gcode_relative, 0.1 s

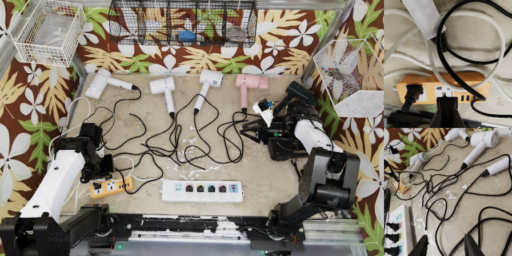R 320 -199 161, 24 89 -38, 80 -40 -44, 41. L 161 305 97, 3 -1 -100, 28 -96 2, 14. Camera -119 -17 898, 52 2 -86, 2 -100 -1

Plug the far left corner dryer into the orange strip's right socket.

T1 G91 G1 X0.0 Y0.4 Z-0.2 A0.0 B0.0 C0.0 S42.4
T2 G91 G1 X-0.5 Y0.0 Z-0.5 A0.0 B0.1 C0.0 S0.0
